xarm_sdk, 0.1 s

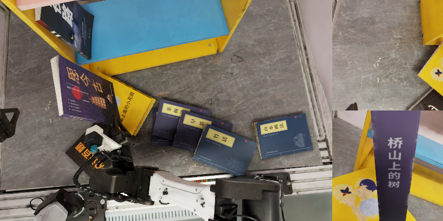R 242 138 147, 96 19 -19, 25 -89 37, 12. L 266 396 231, 59 -3 -81, 9 -99 11, 61. Camera 142 -7 756, 18 -1 -98, -9 -100 0
right.set_servo_cartesian([242.1, 137.9, 146.9, 116.5, -65.2, 76.8])
right.set_gripper_position(109)
left.set_servo_cartesian([265.6, 396.2, 231.4, 172.5, -35.7, 9.7])
left.set_gripper_position(559)

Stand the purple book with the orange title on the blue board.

right.set_servo_cartesian([261.6, 135.2, 174.7, 117.6, -74.6, 72.6])
right.set_gripper_position(0)
left.set_servo_cartesian([240.4, 402.2, 206.9, 177.0, -28.1, 6.4])
left.set_gripper_position(564)
